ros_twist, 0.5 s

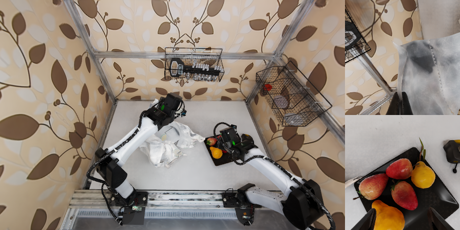R 279 -248 119, 58 -16 -80, -30 -95 -2, 66. L 409 125 328, 87 19 -45, -49 31 -81, 2. Camera -122 69 890, 62 0 -78, 1 -100 0

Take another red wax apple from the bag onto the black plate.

right_twist: {linear: {x: -0.001, y: -0.001, z: -0.003}, angular: {x: -0.01, y: -0.01, z: 0.00}}
right_gripper: {position: 0.066}
left_twist: {linear: {x: 0.000, y: 0.000, z: 0.004}, angular: {x: -0.01, y: -0.02, z: 0.00}}
left_gripper: {position: 0.000}
